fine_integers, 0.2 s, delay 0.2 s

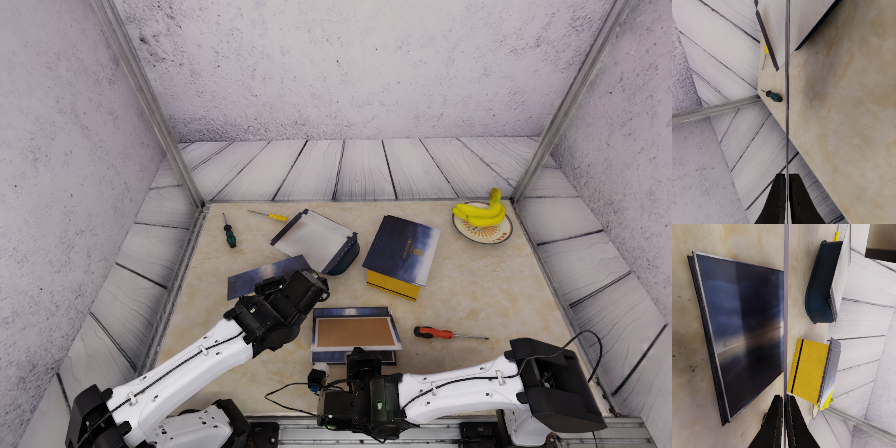R 155 22 113, 84 11 -54, 54 0 84, 2. L 270 219 211, 77 31 -55, -52 -19 -83, 1. Camera -130 58 880, 66 1 -75, 0 -100 -2
15514,2217,11296,15935,16890,9875,160,26994,21918,21100,-18424,12648,-6669,146

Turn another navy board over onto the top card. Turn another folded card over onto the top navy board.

16201,3405,7602,16066,16849,10288,1529,27003,21908,21131,-18422,12654,-6658,0
